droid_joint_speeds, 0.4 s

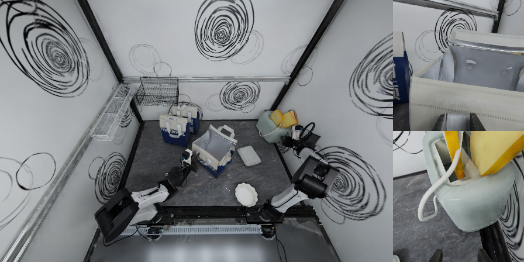R joints -39 100 66 -4 -32 -9, 426 -534 171, 85 0 -53, -12 -97 -19, 33. L joints -45 67 15 56 -13 -6, 274 76 235, 84 -55 6, -55 -83 12, 22. Camera -104 83 901, 64 -1 -77, -1 -100 0

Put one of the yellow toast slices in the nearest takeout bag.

[0.00, 0.20, 0.03, -0.10, 0.08, 0.03, 0.65, 0.00, 0.00, 0.00, 0.00, 0.00, 0.00, 0.87]
